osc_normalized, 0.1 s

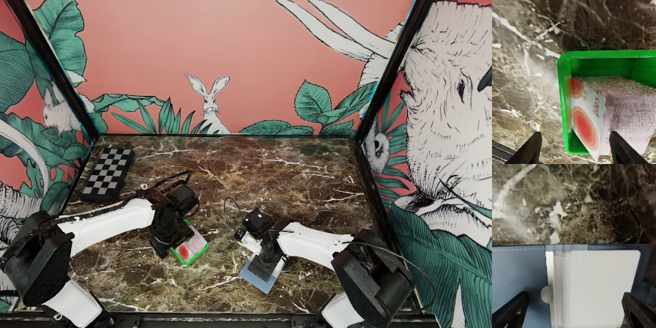R 190 -147 23, 13 4 -99, 84 -53 9, 90. L 212 129 69, -1 -1 -100, 68 -73 0, 65. Camera -128 -75 881, 63 -1 -77, 0 -100 1

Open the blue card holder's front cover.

[0.004, -0.003, 0.030, 0.010, 0.014, 0.003, -0.95, 0.000, 0.000, 0.000, 0.000, 0.000, 0.000, -0.42]
